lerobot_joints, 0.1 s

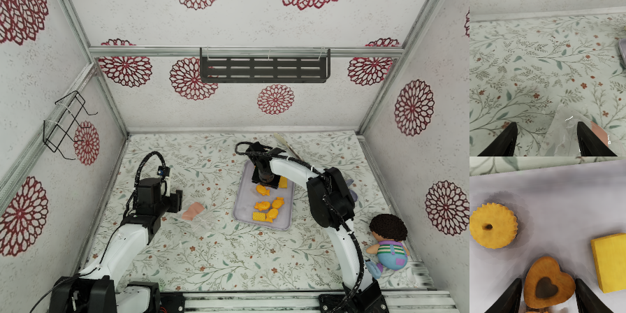R joints 31 135 108 -52 15 50, 454 -83 17, 33 -13 -94, -34 -94 1, 56. L joints -4 66 31 -2 3 2, 337 271 125, 80 -11 -59, -14 -99 1, 62. Camera -139 59 877, 65 -1 -76, -1 -100 0
{"right_j1.pos": 31.0, "right_j2.pos": 135.4, "right_j3.pos": 107.8, "right_j4.pos": -51.6, "right_j5.pos": 15.1, "right_j6.pos": 49.6, "right_grip.pos": 60, "left_j1.pos": -4.1, "left_j2.pos": 65.6, "left_j3.pos": 30.9, "left_j4.pos": -2.2, "left_j5.pos": 2.8, "left_j6.pos": 2.1, "left_grip.pos": 67}

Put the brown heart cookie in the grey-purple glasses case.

{"right_j1.pos": 31.0, "right_j2.pos": 135.4, "right_j3.pos": 107.8, "right_j4.pos": -51.6, "right_j5.pos": 15.1, "right_j6.pos": 49.6, "right_grip.pos": 51, "left_j1.pos": -4.1, "left_j2.pos": 65.6, "left_j3.pos": 30.9, "left_j4.pos": -2.2, "left_j5.pos": 2.8, "left_j6.pos": 2.1, "left_grip.pos": 65}
